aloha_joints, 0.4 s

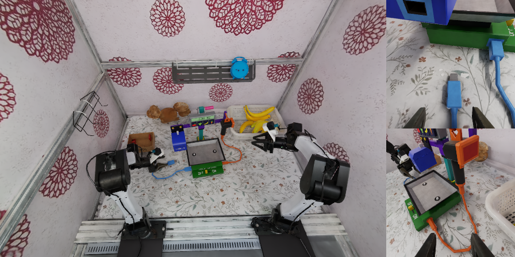R joints -19 96 66 -45 -70 -61, 360 -262 193, 40 85 -34, 86 -47 -18, 39. L joints 15 109 50 -20 59 79, 339 241 43, 31 -81 -49, -94 -33 -4, 53. Camera -121 67 881, 64 -1 -77, -3 -100 -2
[0.258, 1.900, 0.868, -0.342, 1.034, 1.375, 0.58, -0.339, 1.679, 1.161, -0.779, -1.217, -1.060, 0.42]

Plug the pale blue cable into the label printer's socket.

[0.257, 1.904, 0.877, -0.381, 1.065, 1.392, 0.58, -0.339, 1.679, 1.161, -0.779, -1.217, -1.060, 0.43]
